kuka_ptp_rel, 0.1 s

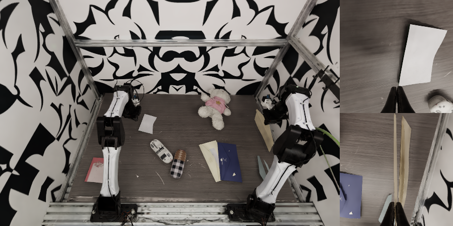R joints -21 119 118 -84 -2 -27, 393 -455 172, 10 0 -99, 9 -100 1, 1. L joints -1 144 136 -80 9 4, 490 261 66, 0 -17 -99, -11 -98 17, 0. Camera -123 66 904, 62 -1 -78, 0 -100 1

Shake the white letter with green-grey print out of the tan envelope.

R: PTP_REL {A1 1.35, A2 2.27, A3 2.59, A4 0.42, A5 3.53, A6 -0.30}
R: GRIP(0.0)
L: PTP_REL {A1 0.01, A2 0.09, A3 0.22, A4 -0.07, A5 0.00, A6 0.01}
